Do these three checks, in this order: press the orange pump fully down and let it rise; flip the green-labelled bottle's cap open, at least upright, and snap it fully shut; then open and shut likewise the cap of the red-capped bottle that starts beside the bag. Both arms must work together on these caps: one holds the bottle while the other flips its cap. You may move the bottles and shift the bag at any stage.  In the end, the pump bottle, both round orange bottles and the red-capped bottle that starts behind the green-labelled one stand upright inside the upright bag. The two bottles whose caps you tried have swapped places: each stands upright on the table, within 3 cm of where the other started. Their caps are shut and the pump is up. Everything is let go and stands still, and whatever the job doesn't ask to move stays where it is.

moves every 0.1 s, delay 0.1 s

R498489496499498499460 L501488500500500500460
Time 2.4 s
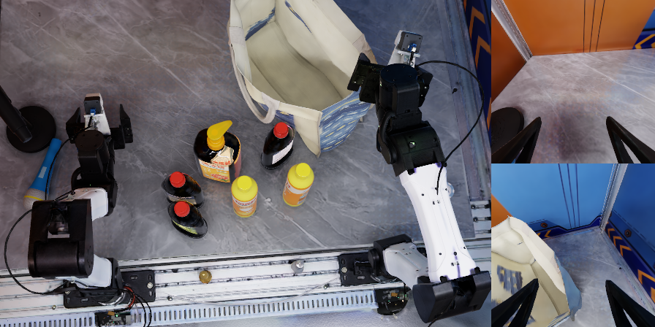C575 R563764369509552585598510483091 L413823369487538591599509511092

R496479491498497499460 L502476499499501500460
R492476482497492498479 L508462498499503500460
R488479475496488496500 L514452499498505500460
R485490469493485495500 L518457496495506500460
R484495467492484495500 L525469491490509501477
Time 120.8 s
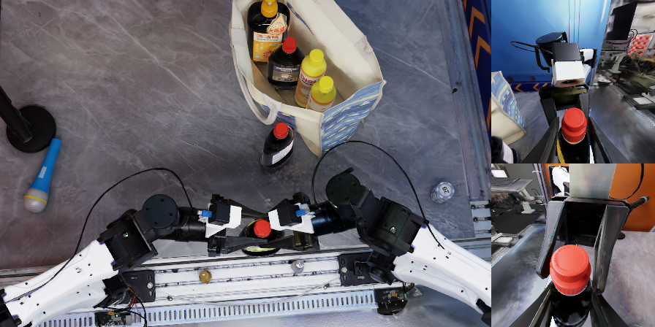C575 R501775289407533485484501599040 L504764290600504494494497400042

L500485501503500496500
L500486500502500497500
L500487500502500497500
L500492500
L500497500
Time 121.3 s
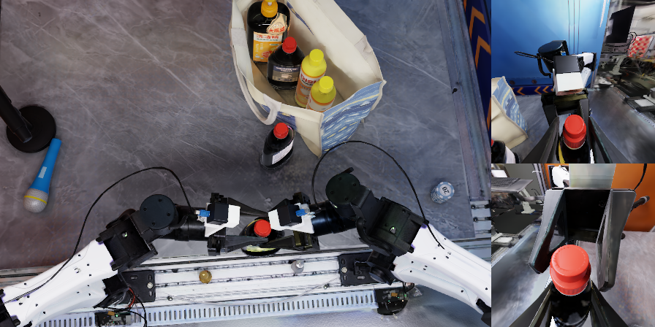C575 R501775289407533485484501599040 L504760290600501495495499400042

hold
L500501500500500500495
L500501500500500500495
L500501500500500500492
L500501500500500500492
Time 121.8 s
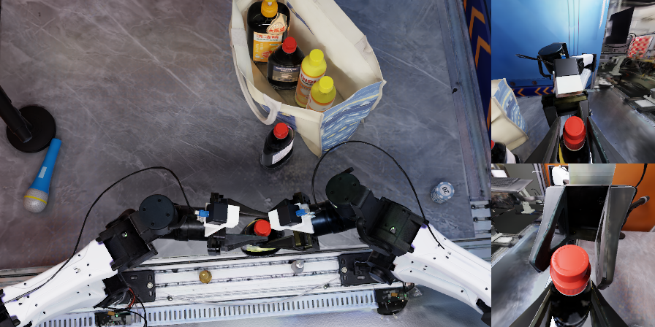C575 R501775289407533485484501599040 L504760290600501495495499400036

L500501500500500501492
L500501500500500501492
L500501500500500501492
L500501501500500501492
L500501501500500501492
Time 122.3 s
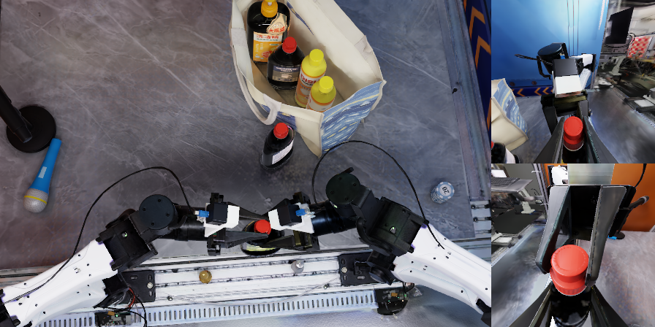C575 R501775289407533485485501599040 L504760290600501494494499400026

L500501500500500501495
L500501500500500500495
L500501500500500500506
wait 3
L500501501491500501500
L500500502483500501500
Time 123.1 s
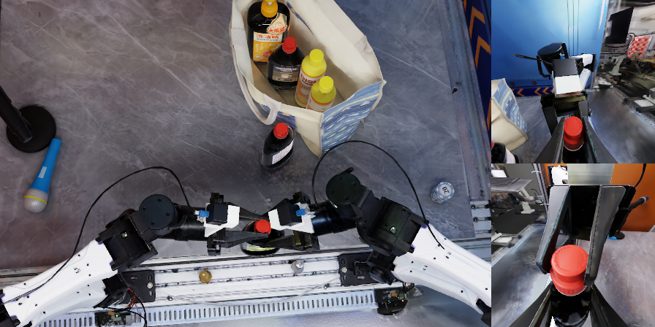C575 R501775289407533485485501599040 L504760290600501494494499400026

L500499503476500501500
L500498503471500502500
L500498504468500502500
L500497505467500502500
L500498506466500501500
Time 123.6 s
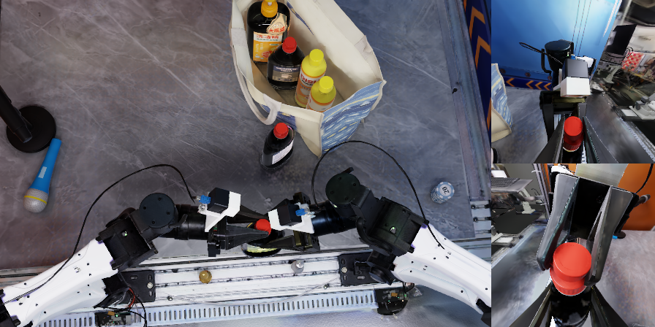C575 R501775289407534485485502599040 L504759290600501494495472404026

L500498506466500501500
L500499506466499502500
L500499507465499502500
L501500507465499502500
L501501507465500502500
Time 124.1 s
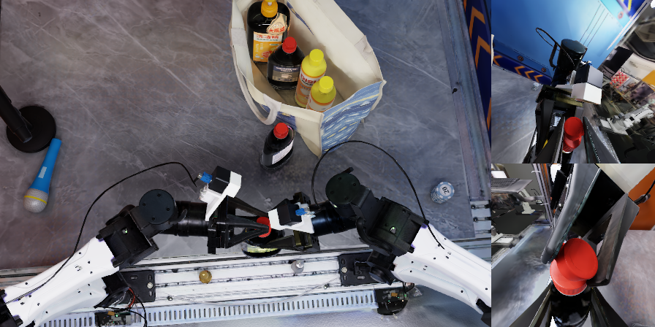C575 R501775289407534485485502599040 L504758291600501494496437423027

L500502507465500502500
L500503507466500502500
L500503506466500502500
R500498500 L501503506466500502500
R500498500 L501504506466500502500
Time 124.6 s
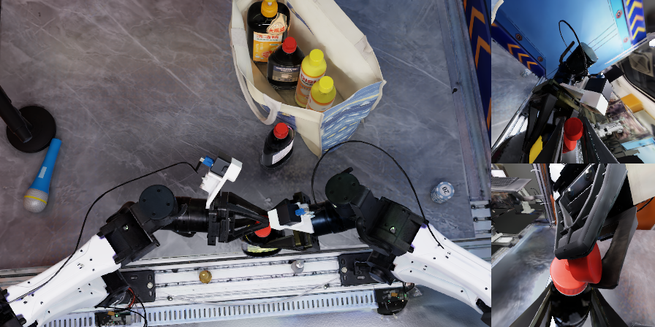C575 R501776289407534485485502599040 L504758293600501494498415447027

R499498500 L501504506466500502500
R499497500 L500504506466499502500
R499497500 L500505506466499502500
R499497500 L500505506466500502500
R499497500 L500506506466500502500
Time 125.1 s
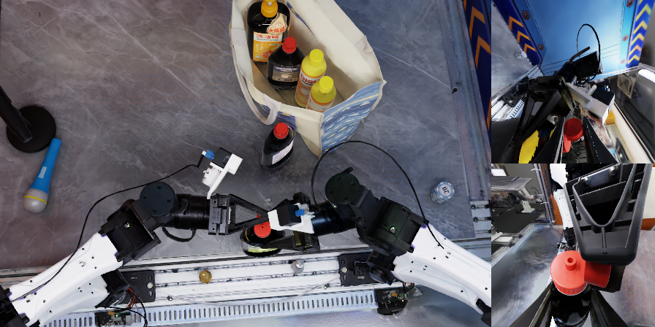C575 R501776289407534485484502599040 L504758294600502494501402481027

R499497501 L500507506466500502500
R499497501 L500507506466499502500
R499497501 L500506505474499502500
R499497501 L500506504482499501500
R499498502 L500505504488499501500
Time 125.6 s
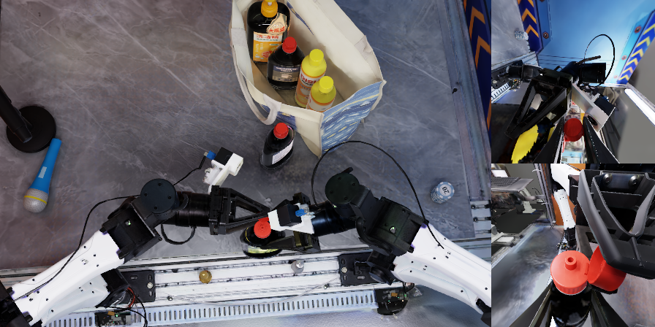C575 R501776288407534484484502599040 L505758294600502493503401510027

R499498503 L500505504490499501500
R499499503 L500505504492498500500
R499499503 L500505504492498500500
R499499502 L500505504494498500500
R500499503 L500505503495499501500
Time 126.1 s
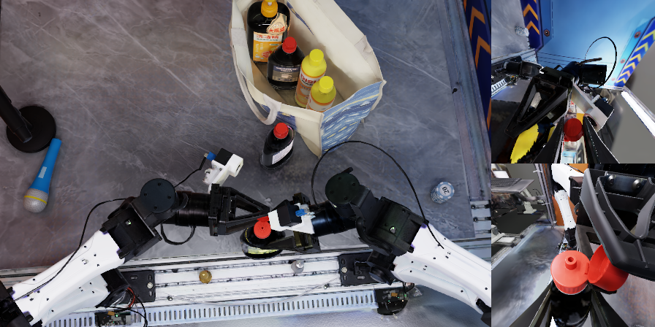C575 R501775288407534484483502599040 L504758295600502493503401515027

R500499503 L500505503497499501500
R500499502 L501505503
L501505503
L501505503
L501504502
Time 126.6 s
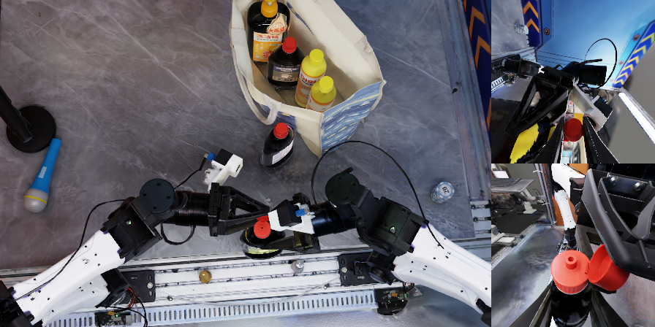C575 R501775288407534484484502599040 L504758295600501493502402518027

L501503501508498501500
L501502501516498501500
L501502500523498500500
L500501499529498500500
R500498499 L500500499532498500500
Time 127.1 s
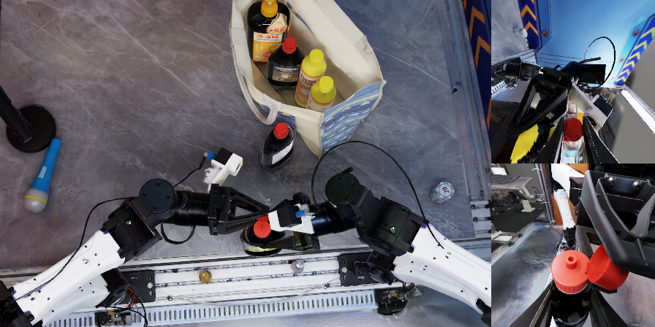C575 R501776289407534485484499599040 L504758295600501493501400507027

R500498499 L500500499534498500500
R500498498 L500501498535498500500
R500498498 L500501497536498500500
R500499497 L500501497536498501500
R500499497 L501502497536498501500
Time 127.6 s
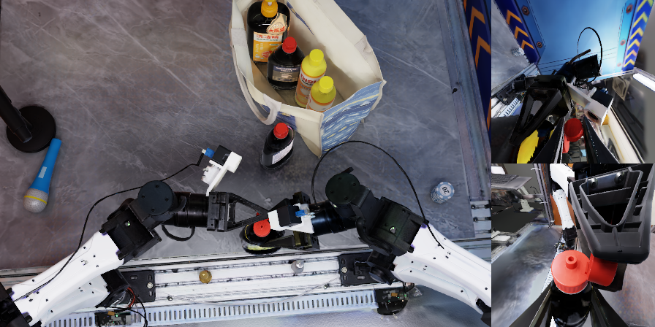C575 R501775289407534486485499599040 L504757294600499493497404474027

R500500497 L501503496535498501500
L501504496535498502500
L501505496535498502500
L500506496535498502500
R500502499 L501507496535499502500
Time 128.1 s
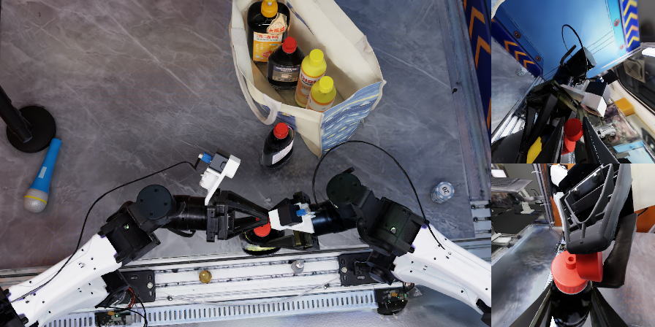C575 R501774289407533486485500599040 L504756293600498494495419442027

R501503499 L501507495535499503500
R501503499 L501508495535499503500
R501504499 L501509495535499503500
R501504499 L501510495535499503500
R501504500 L500511495535499503500
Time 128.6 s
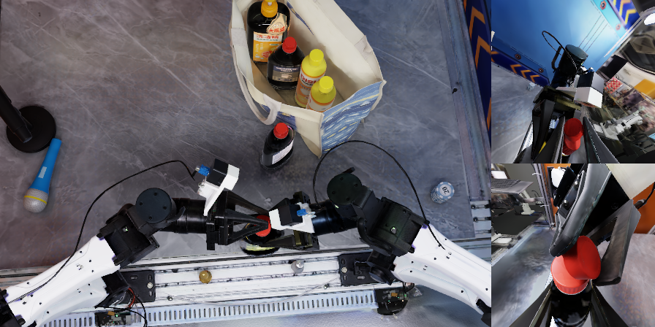C575 R501774289406532486485500599040 L504756292600497494494443418027

R501505500 L500512495535498503500
R501505499 L500513496534498503500
R501505499 L500513496534498503500
R501505500 L500514496534499503500
R501505501 L500514497535499503500
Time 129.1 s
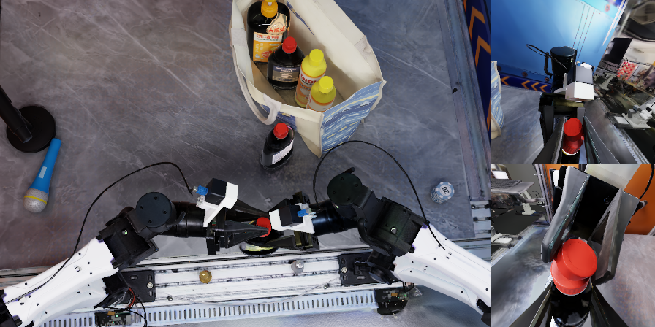C575 R501774289406531485484499599040 L504757290600497494493475403027

R501505500 L500514497535499503500
R501504500 L500514497535498503500
R501504500 L500514497535498503500
R501503500 L500512498527498503500
L500510499520499503500
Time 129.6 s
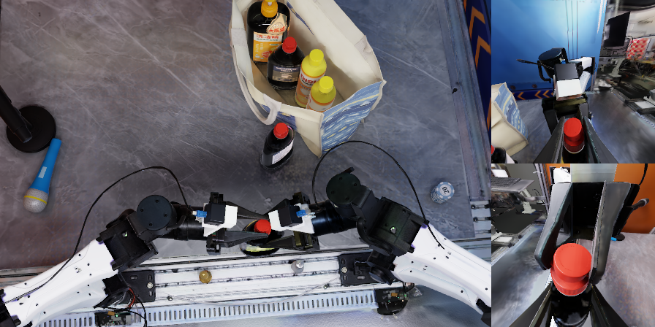C575 R501775289407533485484500599040 L504758290600498494494506400027

L500509499514499503500
L500508499511499503500
L500508499509499503500
L500507499508499503500
L499506499507500503500
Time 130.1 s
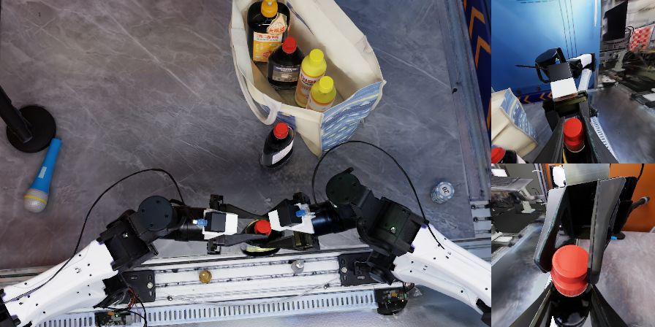C575 R501775289407534485484500599040 L504759290600499494495514401027

L499505499505500502500
R499498501 L499504499503500502500
R499497501 L500503498
R499496500 L500502499
R500496499 L500502498
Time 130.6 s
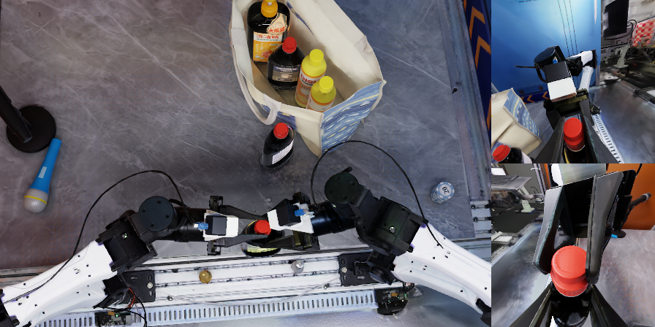C575 R501776289407535485485501599040 L504760290600500496496517402027

R500496499
R500495500
R500495500
R500495499
R499496498
R500496499 L500501499501501500539
R500496500 L500501499501502500539
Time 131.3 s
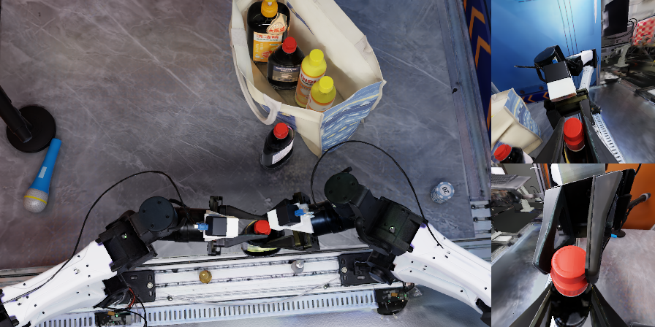C575 R501776289407535486485502599040 L504761290600502496496519402043

R500497499 L500497498499502499523
R500502498 L500489498499501496500
R500506499 L500486497499501495500
R500507500 L499486499499501495500
R500506500 L491485499498501495500
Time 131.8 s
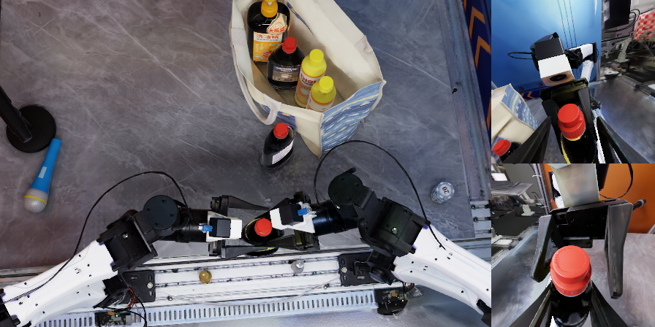C575 R501773289406531486485501599040 L504764290600505496495518402065

R500506500 L482486499496501496500
R501505500 L470488505495498498500
R501504499 L463493511493496500500
R501504499 L466502512492497503500
R501503499 L479515520489494507500
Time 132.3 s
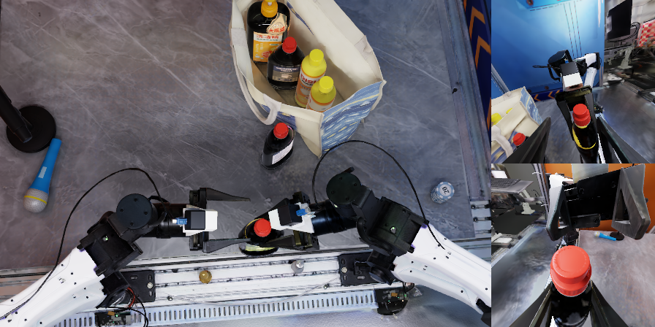C575 R501774289407533485485500599040 L493756295600498503503517402065

R501502500 L490524527488491509500
L496523524489491508500
L499524528490488508500
L501527533491485509500
L501524532492485508500
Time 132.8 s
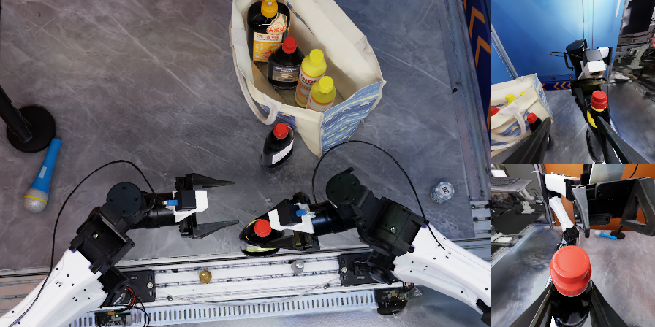C575 R501775289407533485485501599040 L491762303599506513512508401065

L502528534493483508500
L503531534493482508500
L502527529495483507500
L504532530494483507500
L505533531495482507500
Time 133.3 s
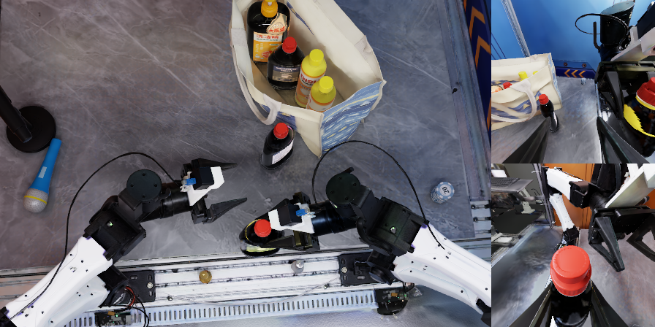C575 R501775289407533485485501599040 L493774314594519529530502405065

L505530529496483506500
L505531530496482506500
L505529531497481505500
L505527530497482505500
L504527529497483505500
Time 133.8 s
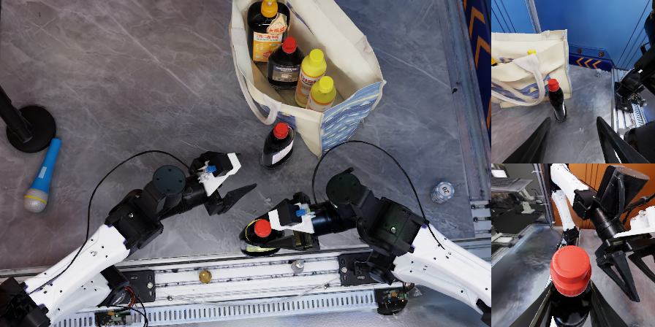C575 R501775289407533485485501599040 L497788324584532544547499412065

L504523527498484504500
L505519525499486503500
L505514522500487502500
L503506518501490500500
L504500515502492499500
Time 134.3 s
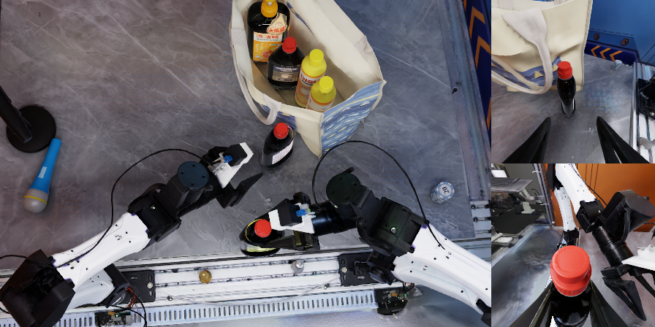C575 R501775289407533485485501599040 L498800330574541553559500419065

L506497514503494498500
L507498513502496498500
L508497512502497498500
L507495511502497497500
L508493511503497497500
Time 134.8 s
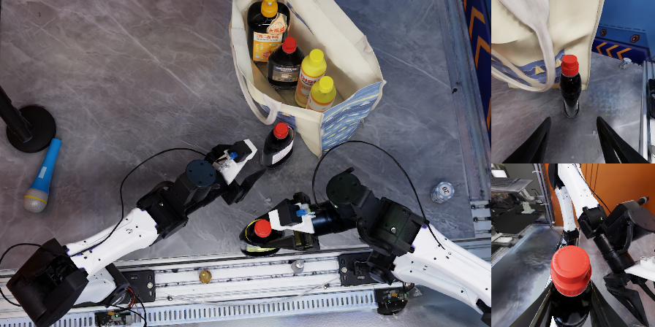C575 R501775289407533485485501599040 L500803333572542556561500421065

L508494511503497497500
L507493510502497498500
L505491508502497498500
L504489506503498497500
L503491505502498498500
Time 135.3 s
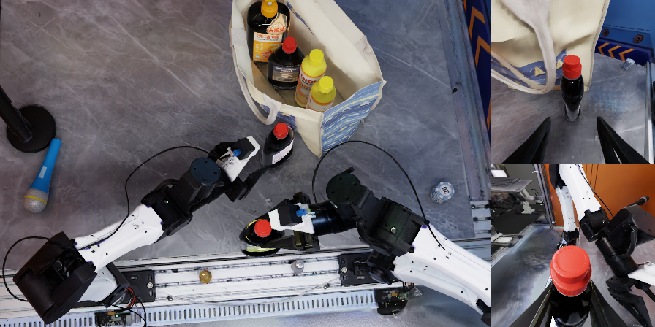C575 R501775289407533485485501599040 L501804335571541557562500422065

L503492505502498498500
L502493504
L502494504
L502495503
L501497502
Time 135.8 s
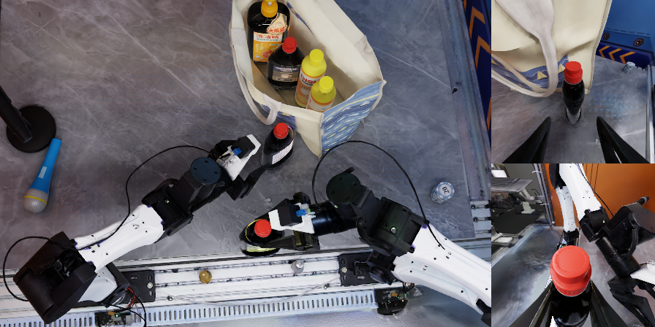C575 R501775289407533485485501599040 L502802336571539558563501423065

hold
hold
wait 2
L510507507
L517513513500499500500
L518513514
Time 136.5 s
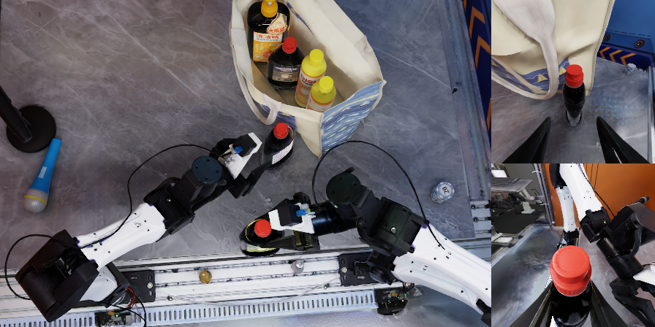C575 R501775289407533485485501599040 L504804338570540559564501423065

L516509513
L514501512
L515498513502499498500
L512500510
L509502508
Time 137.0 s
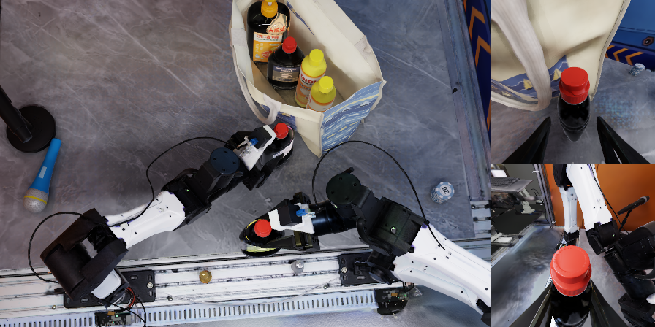C575 R501775289407533485485501599040 L510807343570540559564501424065

L507503506
L507503506
L505502504
L505501504
L505501504
